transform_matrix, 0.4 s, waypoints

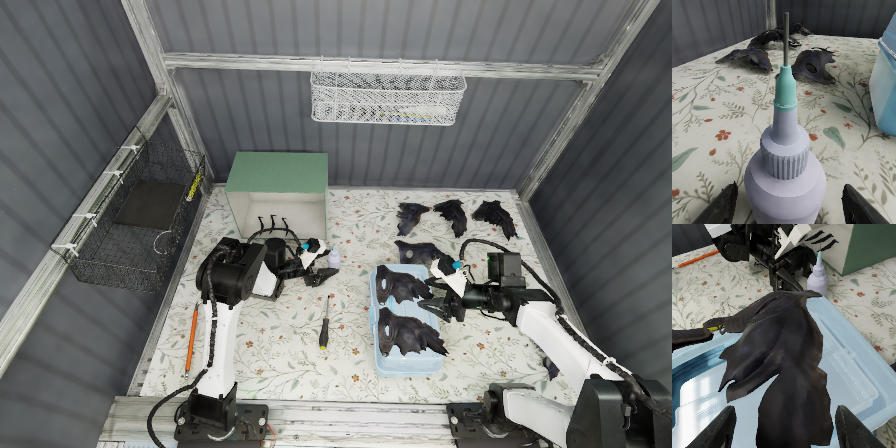R 251 -172 149, 33 81 -49, 90 -43 -10, 63. L 416 63 28, 32 -92 -21, -94 -33 0, 65. Camera -114 58 877, 62 -1 -78, -1 -100 1
right matrix: 0.292 0.899 0.327 0.251 0.409 -0.427 0.807 -0.172 0.865 -0.101 -0.492 0.149; gripper: 0.063
left matrix: 0.069 -0.945 0.320 0.416 -0.195 -0.328 -0.925 0.063 0.978 0.001 -0.207 0.028; gripper: 0.065

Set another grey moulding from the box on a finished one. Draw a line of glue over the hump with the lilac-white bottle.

right matrix: 0.274 0.889 0.366 0.256 0.422 -0.454 0.785 -0.176 0.864 -0.061 -0.500 0.146; gripper: 0.062
left matrix: 0.059 -0.944 0.326 0.420 -0.198 -0.331 -0.923 0.061 0.978 -0.010 -0.206 0.029
